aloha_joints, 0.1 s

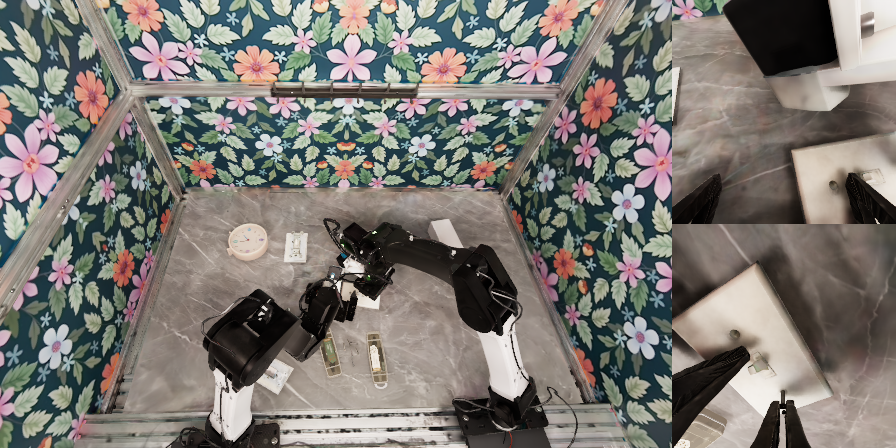R joints 39 125 97 -65 1 -7, 318 -55 49, -3 -3 -100, 71 -70 0, 5. L joints -44 111 34 47 -16 -11, 344 40 37, 79 -38 -48, -43 -90 1, 91. Camera -108 106 923, 61 -8 -79, -11 -99 2
[-0.767, 1.930, 0.590, 0.821, -0.271, -0.185, 1.00, 0.675, 2.175, 1.693, -1.127, 0.023, -0.119, 0.05]

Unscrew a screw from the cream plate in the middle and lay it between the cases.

[-0.764, 1.932, 0.580, 0.795, -0.264, -0.172, 1.00, 0.675, 2.144, 1.720, -1.149, 0.011, -0.136, 0.00]
